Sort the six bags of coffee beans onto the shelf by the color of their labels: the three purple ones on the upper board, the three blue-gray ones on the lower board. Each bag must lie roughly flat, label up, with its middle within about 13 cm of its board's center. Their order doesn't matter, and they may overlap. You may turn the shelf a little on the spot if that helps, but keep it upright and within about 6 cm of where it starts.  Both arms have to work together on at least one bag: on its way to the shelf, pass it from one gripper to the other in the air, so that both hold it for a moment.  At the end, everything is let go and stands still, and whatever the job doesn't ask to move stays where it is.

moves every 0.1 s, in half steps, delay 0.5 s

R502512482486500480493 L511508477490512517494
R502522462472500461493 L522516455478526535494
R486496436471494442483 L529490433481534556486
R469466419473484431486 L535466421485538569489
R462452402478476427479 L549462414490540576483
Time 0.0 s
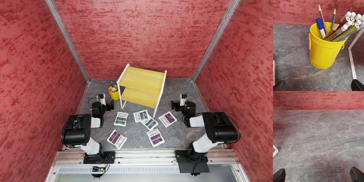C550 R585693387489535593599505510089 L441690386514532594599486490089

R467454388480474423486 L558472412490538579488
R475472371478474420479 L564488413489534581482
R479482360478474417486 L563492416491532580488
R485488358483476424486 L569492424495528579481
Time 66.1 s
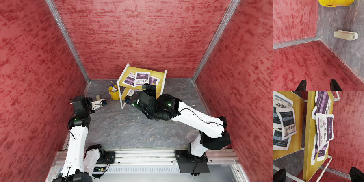C550 R513617346491541591505409541088 L421657362481550585511587451032

R482502503499500508500
R481502501499500508500
R481502501499500508500
R482502503497500507500
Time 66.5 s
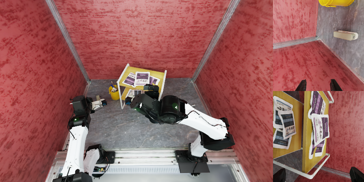C550 R514614344490541591507409541088 L421657362481550585511587451032

R486500500499498506500
R490498500
R497498500
hold
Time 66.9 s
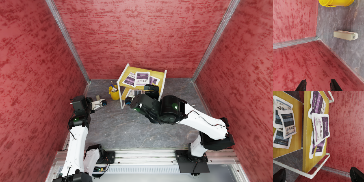C550 R513615344490541591508409541088 L421657362481550585511587451032

hold
hold
hold
R504502499
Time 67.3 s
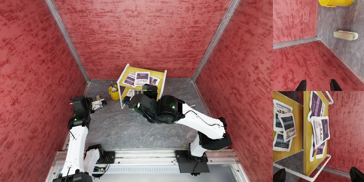C550 R511614344489540591511409541088 L421657362481550585511587451032

R504500499
R504496499
R504494499
R504494499
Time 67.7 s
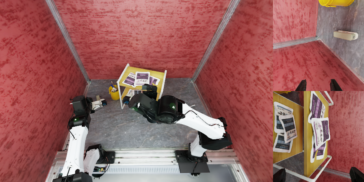C550 R511615344488541591511410542088 L421657362481550585511587451032

R504494499
R504496499
R503496500
hold
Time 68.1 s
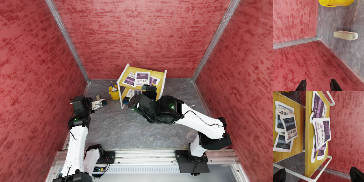C550 R511615344488541590509410542088 L421657362481550585511587451032

hold
hold
hold
hold
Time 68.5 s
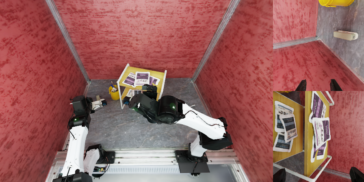C550 R511615344488541591510410542088 L421657362481550585511587451032

hold
hold
hold
hold
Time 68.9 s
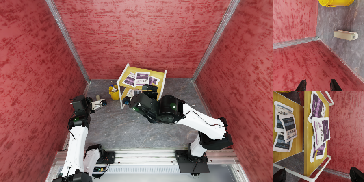C550 R511614344488541591510410542088 L421657362481550585511587451032

done
